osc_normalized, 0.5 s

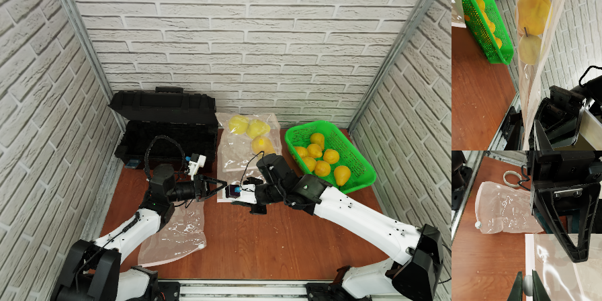R 219 31 233, 15 73 -66, 96 6 28, 10. L 266 71 243, 21 -98 -6, -27 -12 95, 13. Camera -120 64 895, 63 0 -78, 0 -100 1

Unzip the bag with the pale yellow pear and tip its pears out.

[0.023, -0.449, -0.010, 0.127, 0.008, 0.038, 1.00, -0.003, -0.001, -0.003, 0.002, -0.001, 0.004, 0.88]
